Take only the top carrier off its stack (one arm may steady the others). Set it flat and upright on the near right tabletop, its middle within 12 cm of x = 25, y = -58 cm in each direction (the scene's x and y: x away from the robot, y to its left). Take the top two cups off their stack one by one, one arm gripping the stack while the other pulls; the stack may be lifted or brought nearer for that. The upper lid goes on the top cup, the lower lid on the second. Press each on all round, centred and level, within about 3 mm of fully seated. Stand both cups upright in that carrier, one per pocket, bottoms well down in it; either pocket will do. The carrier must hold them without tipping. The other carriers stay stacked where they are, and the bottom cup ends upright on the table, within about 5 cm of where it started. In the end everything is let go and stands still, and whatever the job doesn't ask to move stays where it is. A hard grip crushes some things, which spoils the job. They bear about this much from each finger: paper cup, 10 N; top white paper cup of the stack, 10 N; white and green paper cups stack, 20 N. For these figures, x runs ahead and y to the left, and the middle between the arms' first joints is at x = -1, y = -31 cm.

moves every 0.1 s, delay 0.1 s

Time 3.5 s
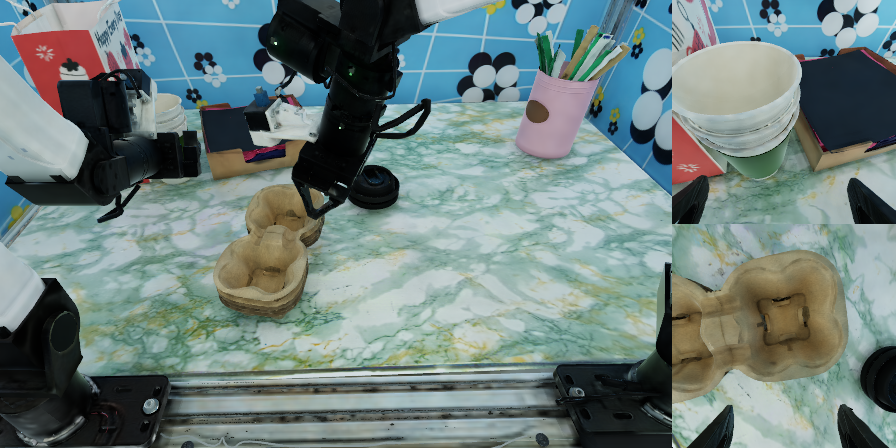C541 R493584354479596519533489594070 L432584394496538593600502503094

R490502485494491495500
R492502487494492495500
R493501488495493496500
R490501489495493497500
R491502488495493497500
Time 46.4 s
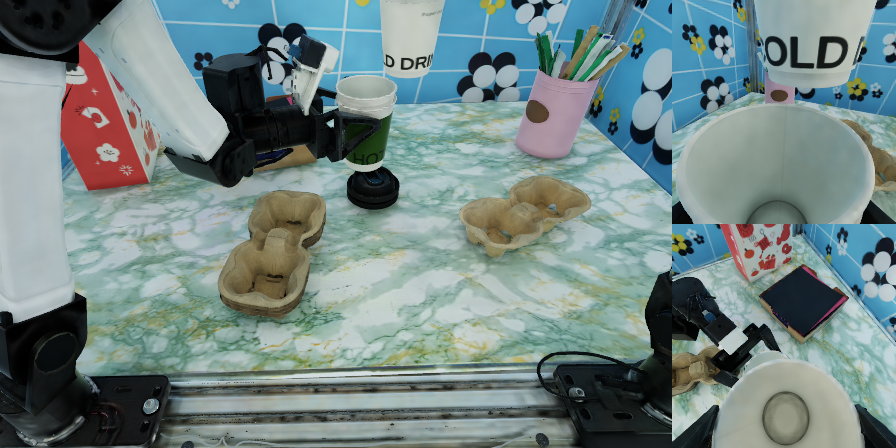C541 R525530392436569534548501588088 L511568390591501541541499409082

R531502490502510501500
R531509492502511501500
R537518489501513501500
R530509493502511501500
R528508494504511501500
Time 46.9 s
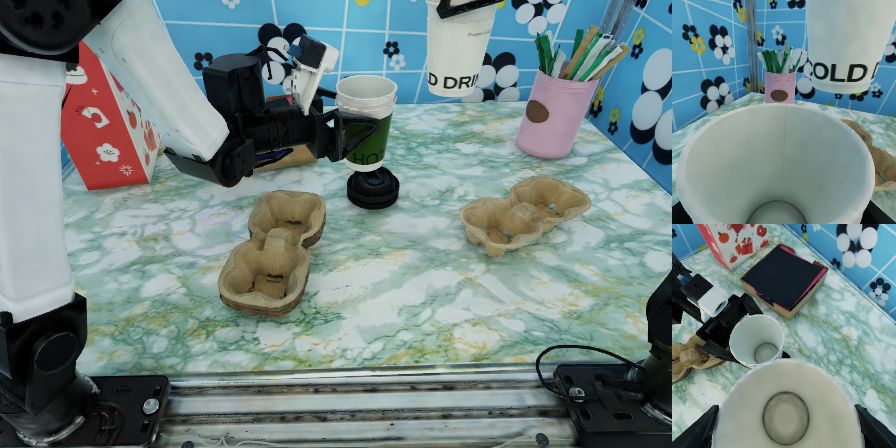C541 R539535389443570543561502579088 L511568390591501541541499409082

R528512494504511501500
R533522491502513501500
R527514494502510501500
R526512495504510501500
R527514495504511501500
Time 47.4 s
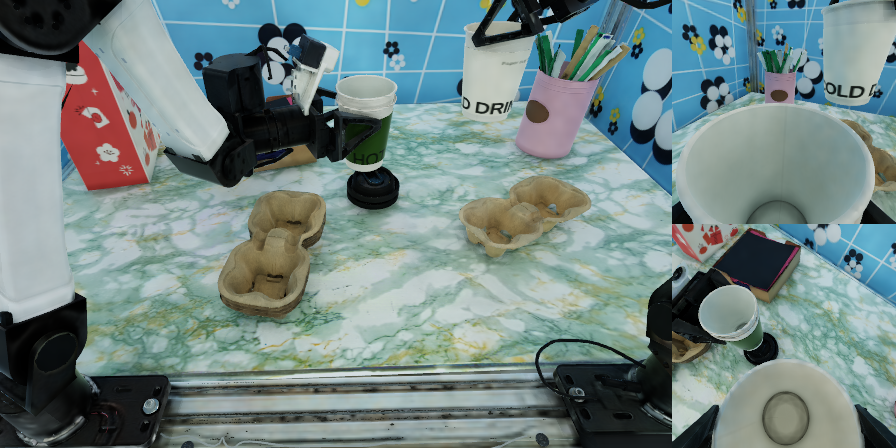C541 R550542387449569551571501570088 L511568390591501541541499409082

R533522491503513501500
R526515493503510501500
R525514495504510501500
R527516495504510500500
R533523492503512500500
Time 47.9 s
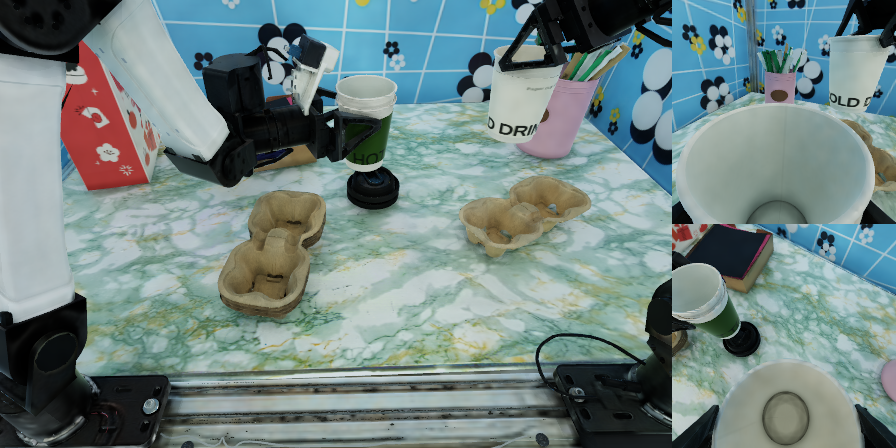C541 R562551384457569558581501559088 L511568390591501541541499409082

R526517493503510500500
R524517494503508500500
R523517495504507500500
R524521494503506500500
R521519493503505501500
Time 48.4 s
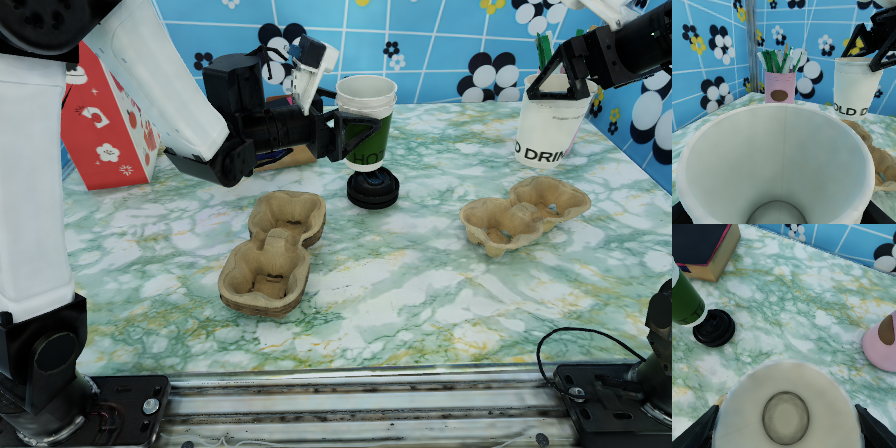C541 R575560382467570563589501546088 L511568390591501541541499409082

R511510496504501501500
R506507496504499501500
R504505496505497501500
R504508495504497501500
R503509494503497501500
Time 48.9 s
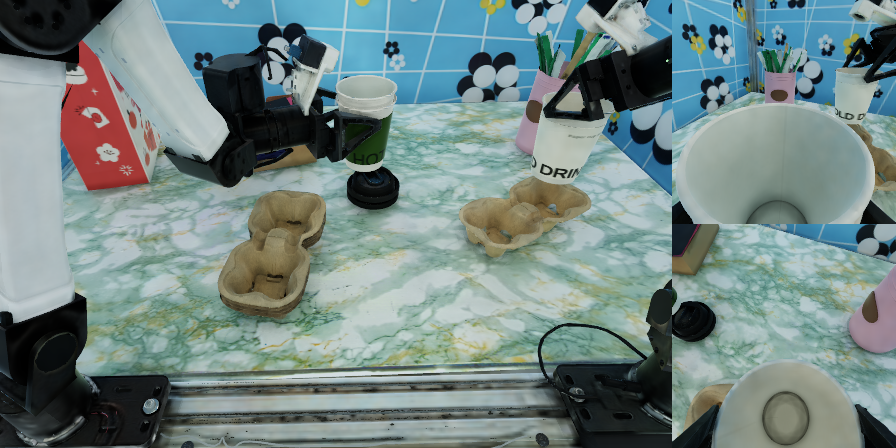C541 R581565382470570565591501542088 L511569390591501541541499409082

R501507495503497501500
R501507495503497501500
R501507495502497501500
R500508495502497501500
R499507496502497501500
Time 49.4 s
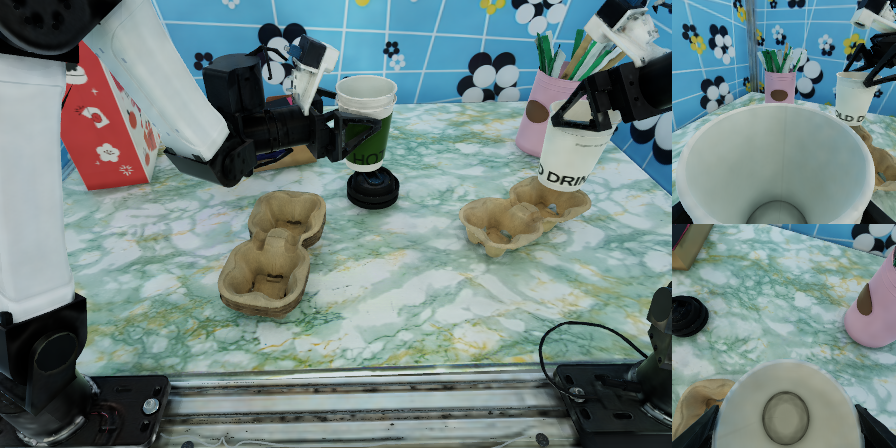C541 R584567381470569566591499542088 L511569390591501541541499409082

R497507496501497502500
R496506496501497502500
R495505496501497502500
R495505496501497502500
R495505496501498502500
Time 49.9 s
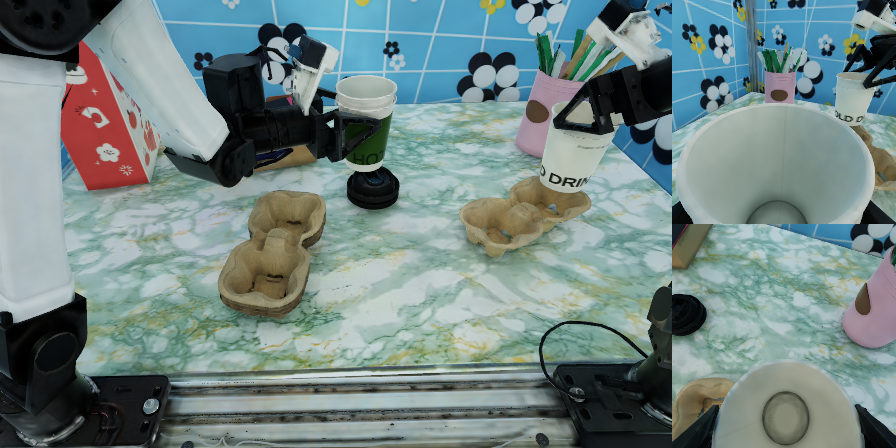C541 R584567381470569566591499543088 L511569390591501541541499409082

R495505496
R496503496
R498498498
R499496500
R499497500
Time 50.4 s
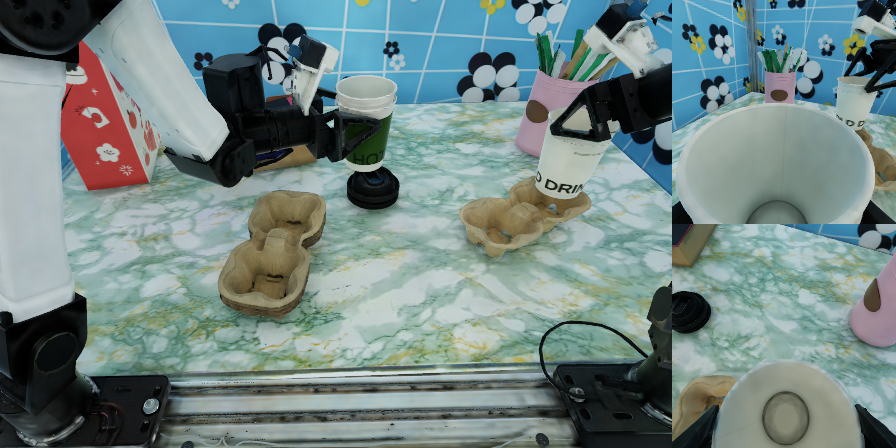C541 R583569380467568566590501544088 L511569390591501541541499409082

hold
hold
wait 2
R499512500
R499523501501500500500
R500532501
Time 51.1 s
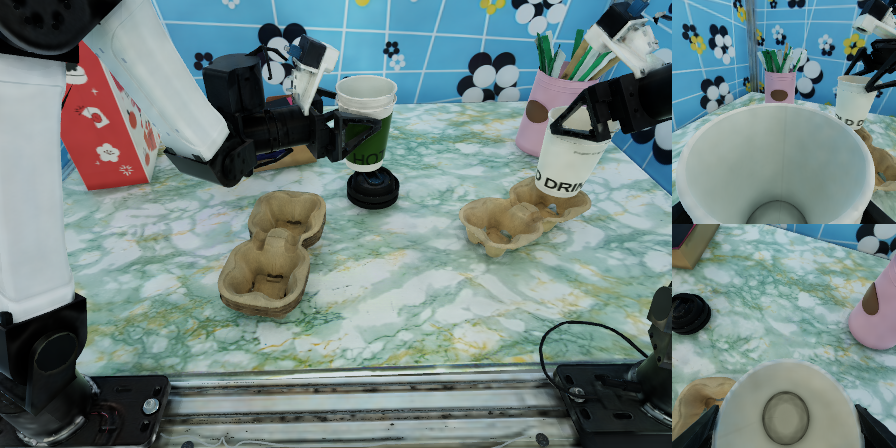C541 R583571380467568566590500544088 L511569390591501541541499409082

R500532503503501500500
R502524506504501500500
R502519508504501500500
R502512508
R502509507
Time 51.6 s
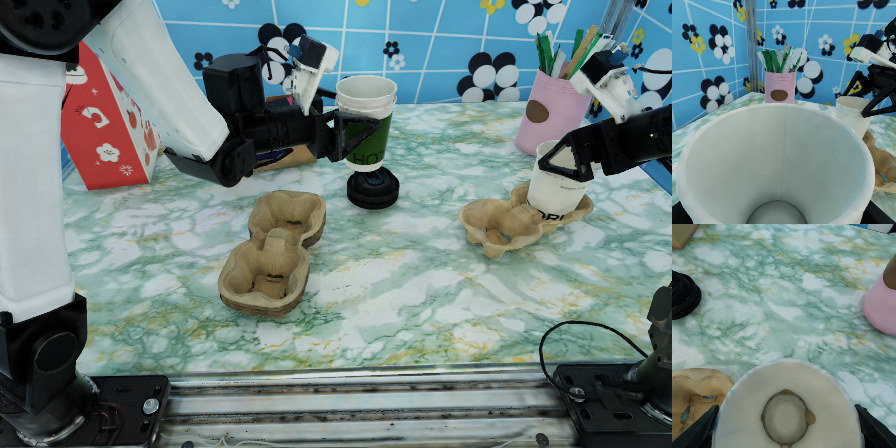C541 R583583379468567567590499544088 L511569390591501541541499409082

R501505505
R501505504
R501505502498501501506
R501505501498501501506
R501505501
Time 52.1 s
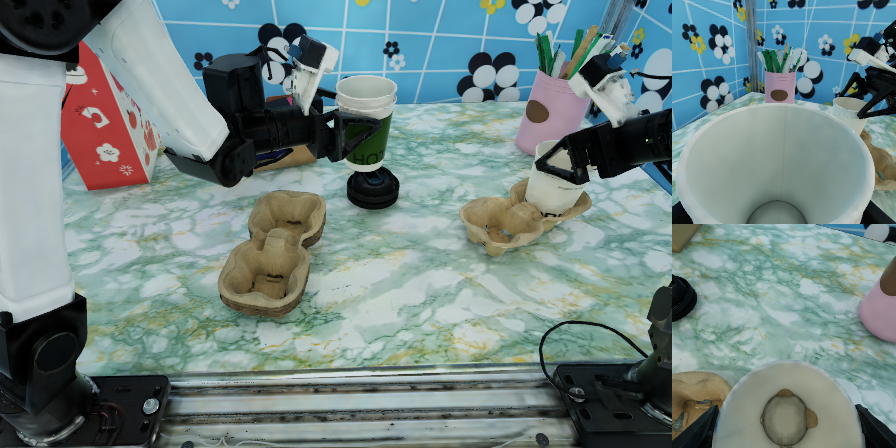C541 R583583380467565569590498544093 L511569390591501541541499409082

R501504501
R501504500
R501502500
hold
hold
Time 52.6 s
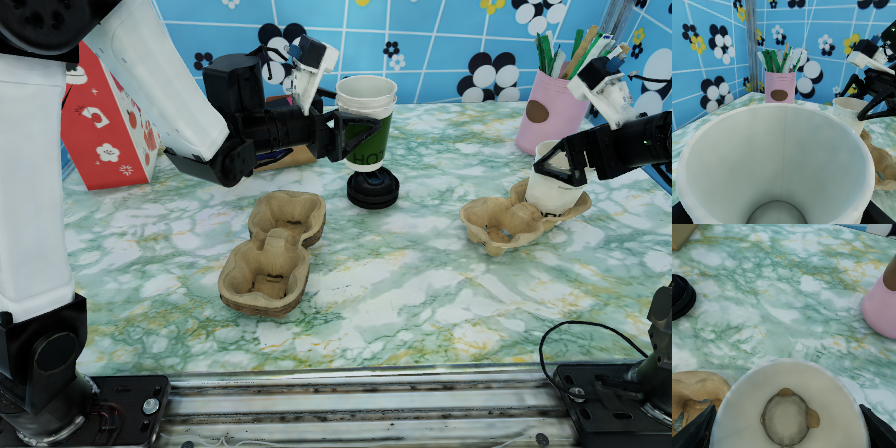C541 R583584380467565568590500544093 L511569390591501541541499409082

R502488495
R504476491
R487463492500493499500
R469453498501486499500
R456460501500482499500
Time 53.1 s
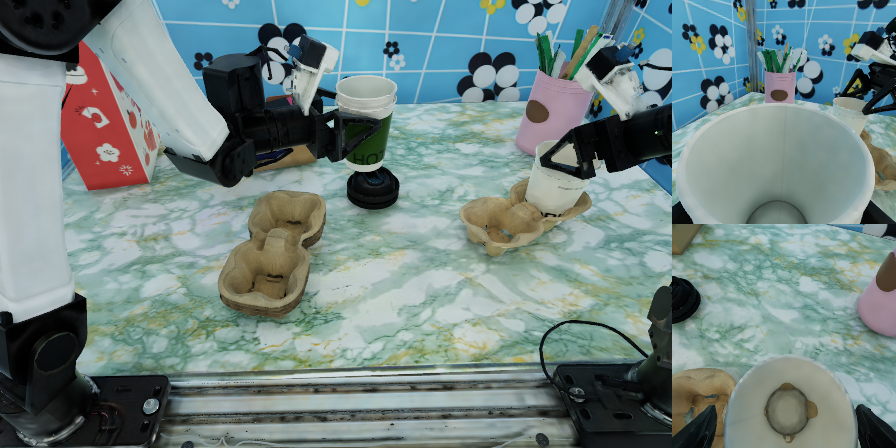C541 R581576380466565568589499546093 L511569390591501541541499409082

R451473500498482500500
R454482500497484500500
R471489500497490500500
R473487503498491500500
R470484505499490499500
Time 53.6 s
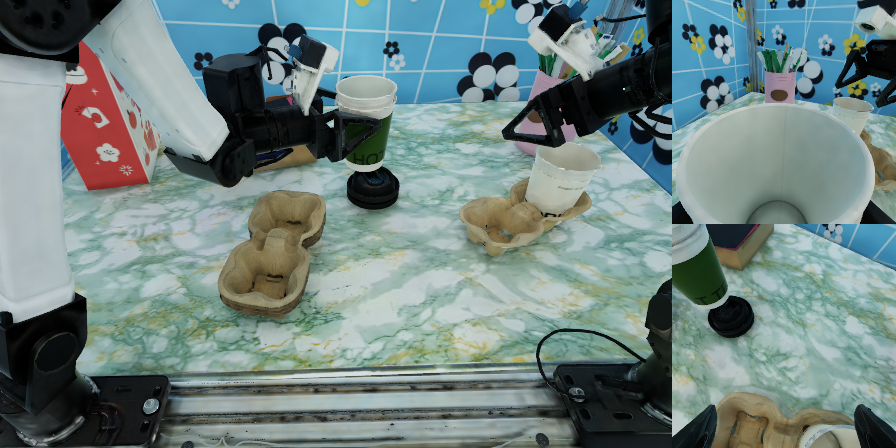C541 R564569380452566558577500564093 L511569390591501541541499409082

R461480507500487499500
R473483506500491499500
R474485505500491499500
R471485505499490499500
R461481507499487499500
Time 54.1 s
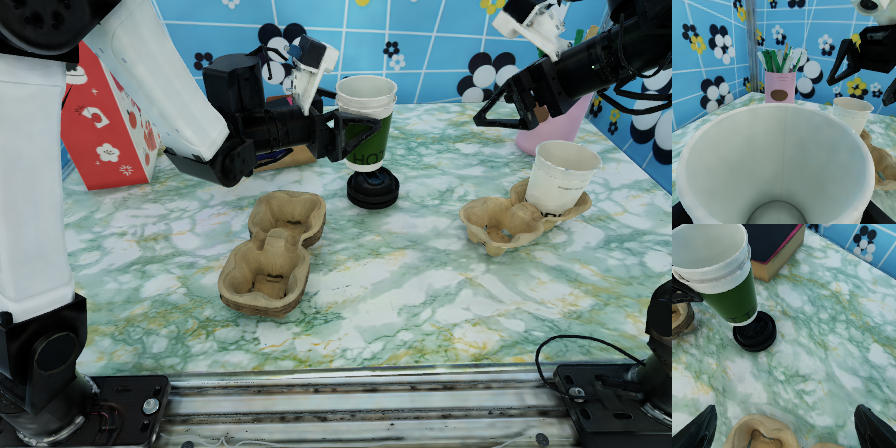C541 R548563383442566548564501577093 L511569390591501541541499409082

R472484505500491499500
R472487505500491499500
R469491505500489498500
R459490509500486498500
R471491507501490499500
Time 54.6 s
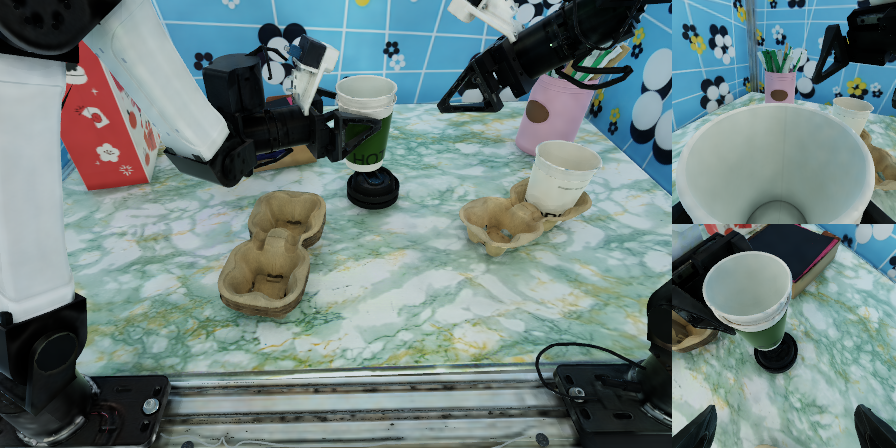C541 R535561385437567539553501585093 L511569390591501541541499409082

R472494507501489499500
R469497507501488499500
R458498511501484499500
R468498506501488500500
R473498504501490500500
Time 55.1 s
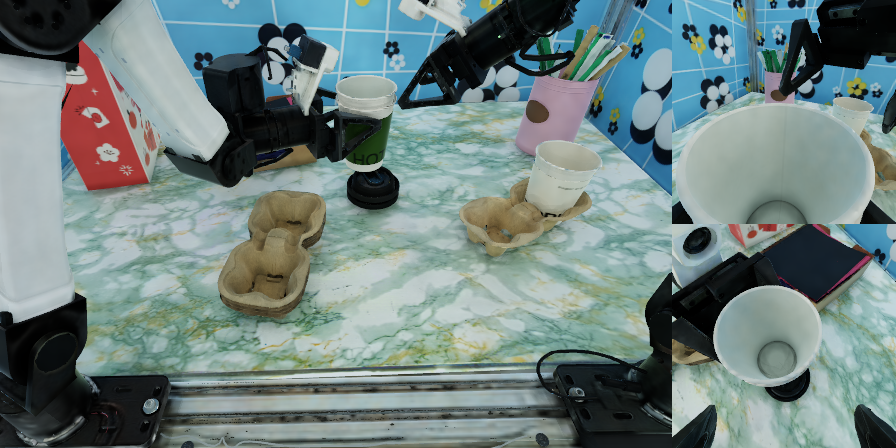C541 R522562389433568529541501591093 L511569390591501541541499409082

R476496504502493501500
R472495506502493501500
R478496504502494501500
R481494505502496501500
R484492506502498501500
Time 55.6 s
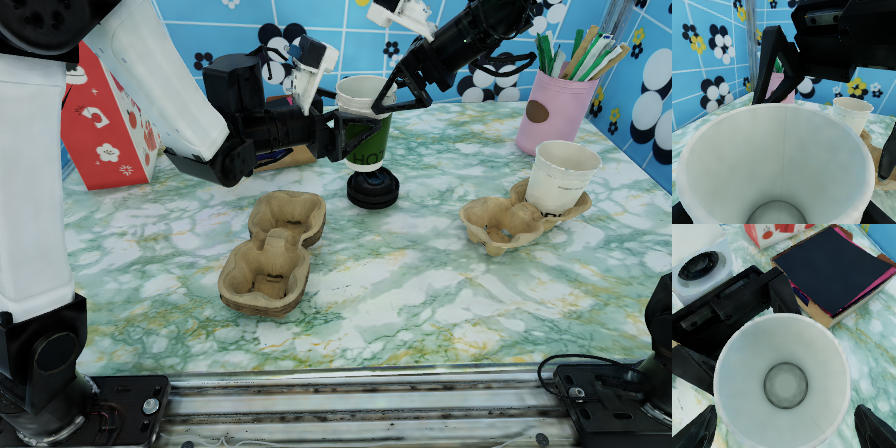C541 R515564390432569525535502594093 L511569390591501541541499409082

R483491507503498501500
R485492506
R488494507
R489494507
R488493508
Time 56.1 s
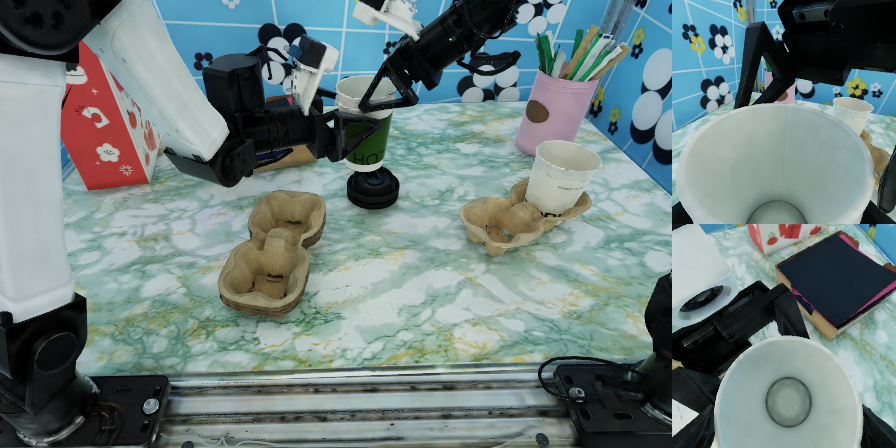C541 R510563391430568523533502594093 L511569390591501541541499409082

R488493507
R490493507
R493494506
R495494506
R496494505
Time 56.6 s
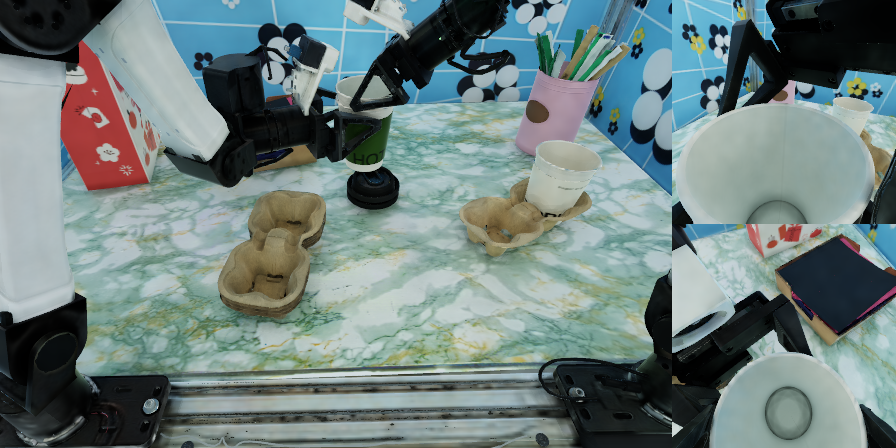C541 R508563392430568523534502594093 L511569390591501541541499409082

R496493505
R496494504
R496493504
R497495503
R499497502
hold
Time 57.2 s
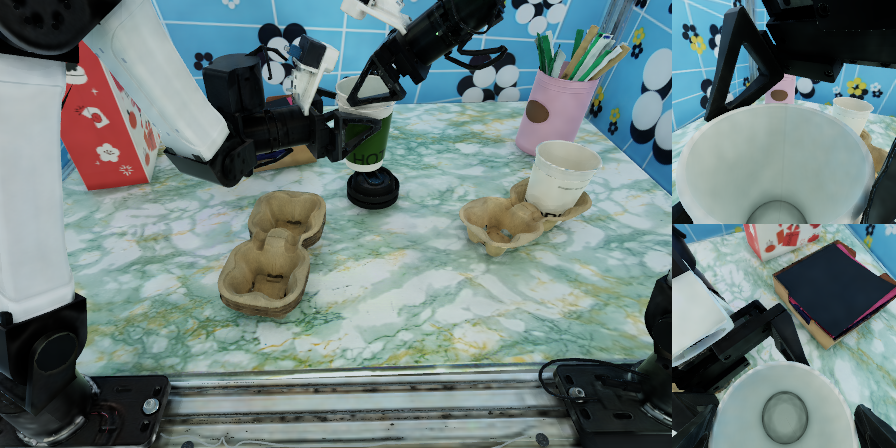C541 R507562393430567525534500594093 L511569390591501541541499409082

hold
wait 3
R500500500500500500493
R500500500500500500493
hold
hold
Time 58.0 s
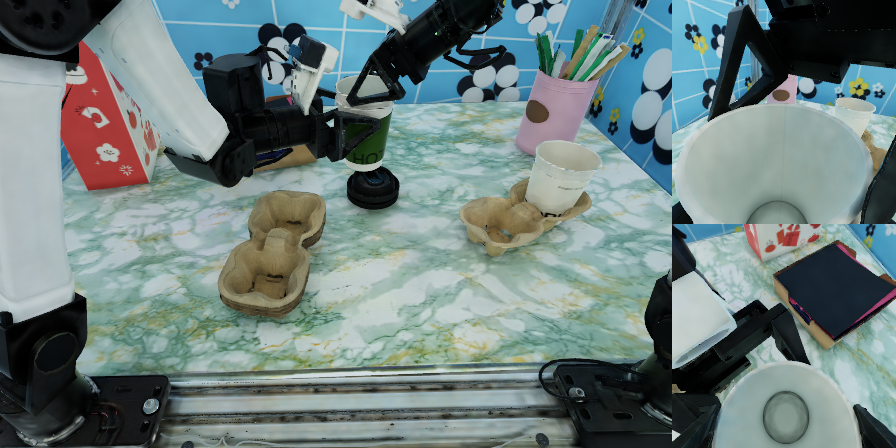C541 R507562393430567525533500594088 L511569390591501541541499409082

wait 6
R502487501
R503474501
R504459501
R506452500
R507446498
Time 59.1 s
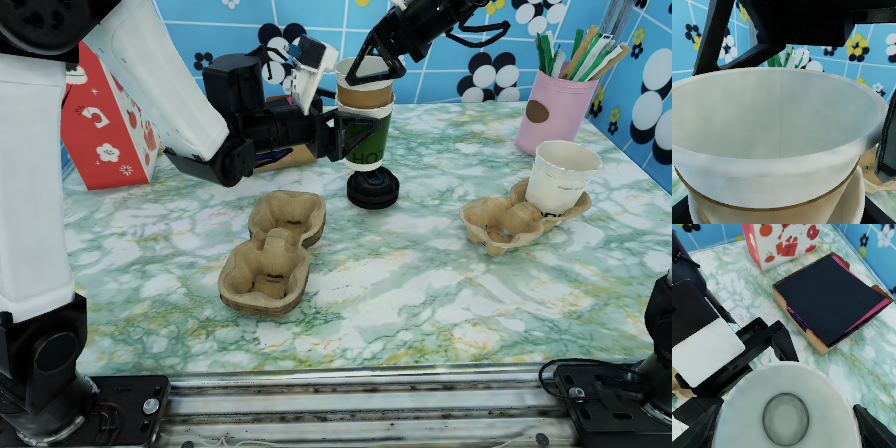C541 R506550394430566526534498594088 L511569390591501542542499409082

R508443497497500499500
R519458488496505498500
R531474480495509497500
R535494474492511496500
R538499471494514497500
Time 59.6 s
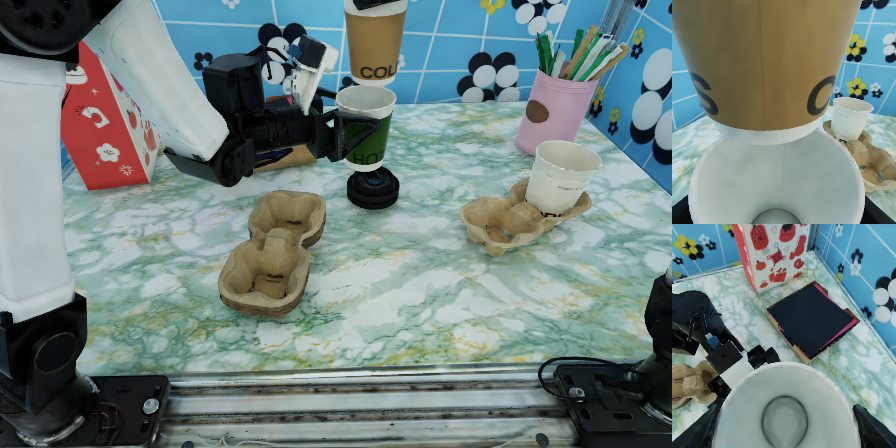C541 R512532394431566531539498592088 L511568390591501540540499409082

R540502470496516499500
R542505471498517500500
R540507476500519501500
R537511480502520501500
R533515483502519501500
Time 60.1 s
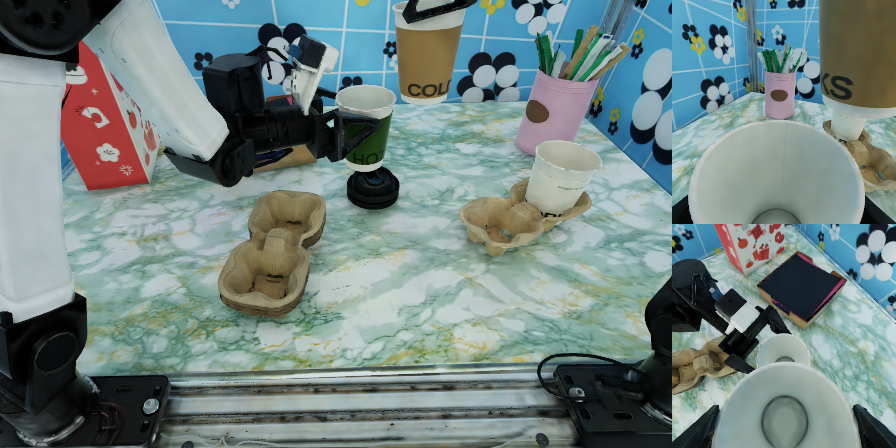C541 R528535383440569541557501582088 L511568390591501540540499409082

R531520485502519501500
R530523488503519501500
R529527488502520501500
R529528488503520501500
R529527489503520502500
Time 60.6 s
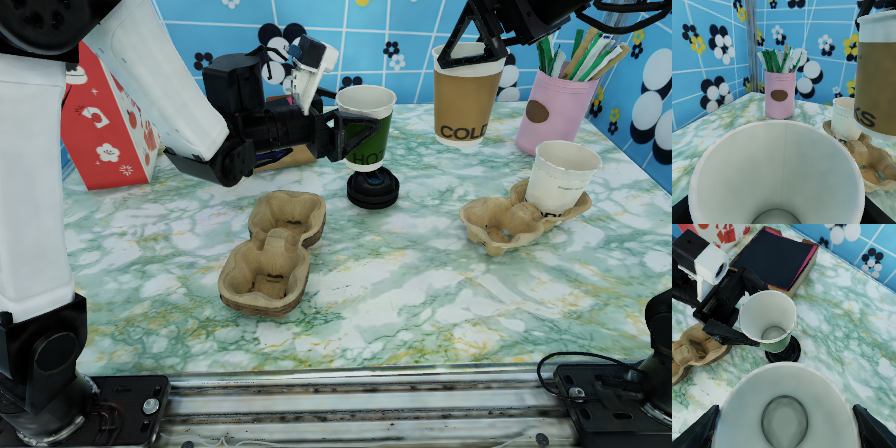C541 R539547375452570552574501568088 L511568390591501540540499409082

R530528489504520502500
R530528489504519501500
R528527490504516501500
R525524492503513501500
R522520494503511501500
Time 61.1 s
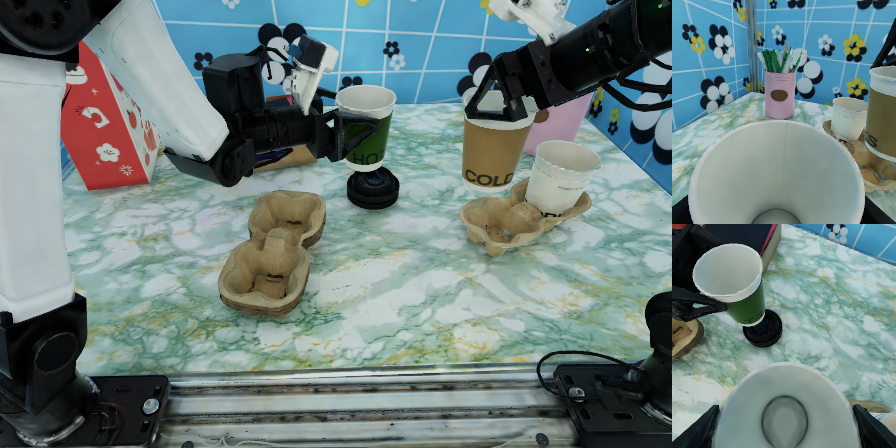C541 R551559369463570562586500551088 L511568390591501540540499409082

R514512497503508501500
R511511496503505501500
R510510497503503501500
R511513495502502501500
R508512495
